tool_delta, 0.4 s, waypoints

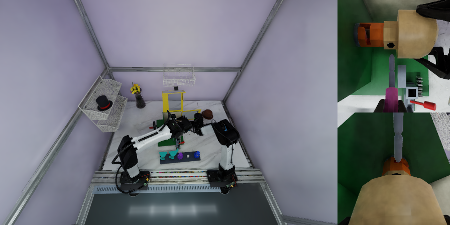R 70 769 489, -99 11 7, -5 -84 54, 82. L 36 699 389, -7 84 55, 99 0 12, 12. Camera 892, 1 78 62, 100 -1 0

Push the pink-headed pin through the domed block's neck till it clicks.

R500499502500499500459 L500499507501499501488
